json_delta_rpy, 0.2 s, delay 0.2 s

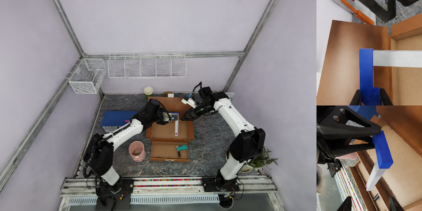R 316 -106 233, -4 75 -66, 61 -51 -61, 46. L 366 -19 206, 50 -69 -53, -73 0 -69, 22. Camera -115 52 888, 63 0 -77, -1 -100 -1

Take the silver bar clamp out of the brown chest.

{"left": {"position": {"x": 0.0, "y": -0.2, "z": -0.8}, "rotation": {"roll": 0.1, "pitch": 0.2, "yaw": 0.1}, "grip": 0.00}}
